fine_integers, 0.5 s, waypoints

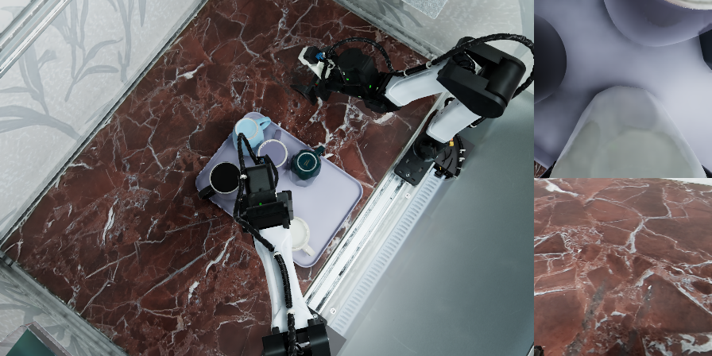R 379 -277 66, 88 7 -47, 13 -99 9, 94. L 254 68 81, 16 -19 -97, -76 -65 0, 77. Camera 167 168 1040, 12 -16 -98, -81 -58 -1
37925,-27737,6575,26753,2429,16062,9380,25370,6770,8073,27351,-12590,3467,7679

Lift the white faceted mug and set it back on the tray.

37927,-27734,6585,26751,2426,16069,9380,25328,6778,7977,27391,-12611,3375,9380
